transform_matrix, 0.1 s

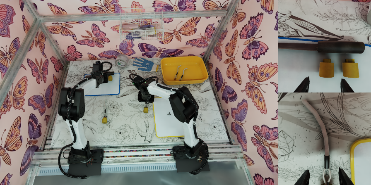R 341 -64 40, 18 -2 -98, -14 -99 0, 43. L 523 244 71, 65 6 -76, 8 -100 0, 48. Camera -150 -9 974, 51 -1 -86, -4 -100 -1
right matrix: 0.974 -0.143 0.177 0.341 -0.141 -0.990 -0.024 -0.064 0.179 -0.001 -0.984 0.040; gripper: 0.043
left matrix: 0.754 0.083 0.652 0.523 0.060 -0.997 0.057 0.244 0.655 -0.003 -0.756 0.071; gripper: 0.048

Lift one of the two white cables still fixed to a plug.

right matrix: 0.977 -0.138 0.161 0.345 -0.134 -0.990 -0.036 -0.069 0.164 0.013 -0.986 0.018; gripper: 0.044
